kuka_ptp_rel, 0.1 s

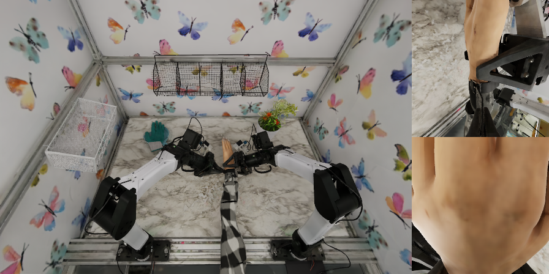R joints 22 99 63 -26 -54 34, 299 -42 143, -3 86 -50, 1 -50 -86, 60. L joints -32 91 69 -35 43 -47, 259 10 190, -2 -79 -61, 3 -61 79, 2. Camera -122 70 881, 63 -1 -78, -1 -100 1

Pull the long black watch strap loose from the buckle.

R: PTP_REL {A1 0.01, A2 -0.04, A3 -0.05, A4 0.10, A5 0.00, A6 0.03}
R: GRIP(20.8)
L: PTP_REL {A1 0.00, A2 -0.10, A3 -0.06, A4 -0.05, A5 -0.01, A6 0.01}
L: GRIP(0.0)
